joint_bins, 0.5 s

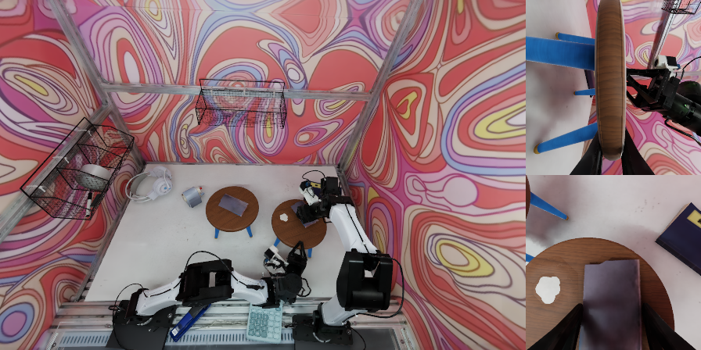R joints 2 92 72 -44 -17 -24, 379 -246 155, 41 31 -86, 51 -86 -7, 67. L joints -81 141 86 55 -65 -90, 244 -223 126, 97 -26 -1, 1 -2 100, 20. Camera -117 -80 915, 67 2 -74, 7 -100 4

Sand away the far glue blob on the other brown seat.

130 133 118 143 130 130 157 128 128 128 128 128 128 29
